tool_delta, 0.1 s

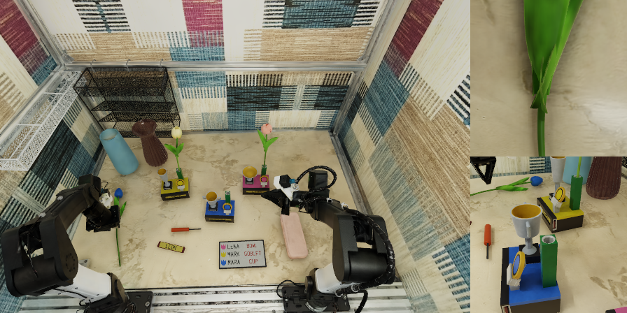R 95 733 413, -96 18 23, 23 0 97, 0. L -451 834 344, -2 100 4, 95 0 31, 28. Camera 887, -1 78 62, 100 1 0

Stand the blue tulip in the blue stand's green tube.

L500497520500502497501
